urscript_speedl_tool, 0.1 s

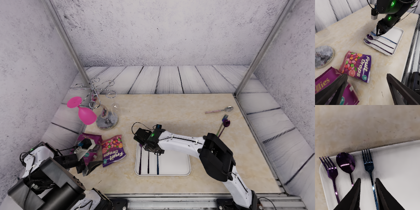R -12 760 348, 4 93 37, 98 3 -18, 32. L -293 649 257, 67 57 47, 57 0 -82, 83. Camera 800, 0 75 66, 100 1 0

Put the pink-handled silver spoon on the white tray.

speedl(in_tool([0.080, 0.104, 0.034, -0.16, 0.11, 0.22]), a=5) # right
rq_move(168) # right
speedl(in_tool([0.000, 0.000, 0.000, 0.00, 0.00, 0.00]), a=5) # left
rq_move(26) # left
